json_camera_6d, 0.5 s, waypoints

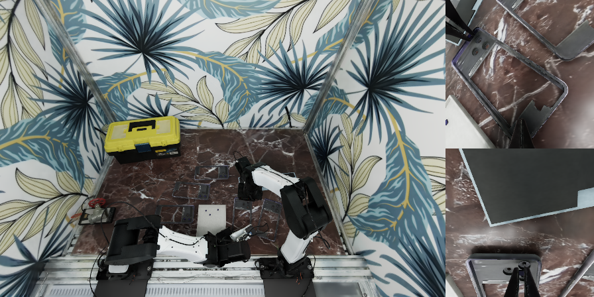R 115 233 899, -1 61 79, 99 10 -6, 6. L 55 355 817, 37 -2 93, 53 83 -19, 0. Camera 878, 0 -62 -78
{"right": {"position": [0.115, 0.233, 0.899], "rotation": [0.113, -0.784, 0.610, 0.994, 0.095, -0.062], "gripper": 0.006}, "left": {"position": [0.055, 0.355, 0.817], "rotation": [0.766, -0.560, -0.316, 0.527, 0.828, -0.191], "gripper": 0.000}}

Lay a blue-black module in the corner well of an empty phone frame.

{"right": {"position": [0.119, 0.243, 0.902], "rotation": [0.115, -0.772, 0.625, 0.993, 0.090, -0.072], "gripper": 0.003}, "left": {"position": [0.055, 0.356, 0.819], "rotation": [0.777, -0.549, -0.307, 0.514, 0.836, -0.195], "gripper": 0.000}}
